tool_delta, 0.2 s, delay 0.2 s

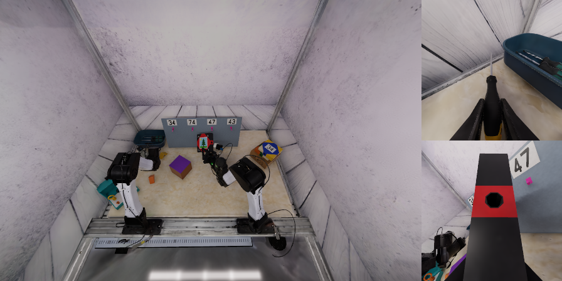R -40 725 555, -53 -6 85, 67 58 46, 30. L -497 845 580, -74 41 53, 58 -1 82, 25. Camera 893, 0 75 66, 100 0 0

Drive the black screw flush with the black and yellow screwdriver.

R500500500500500500470 L497493500504502501475
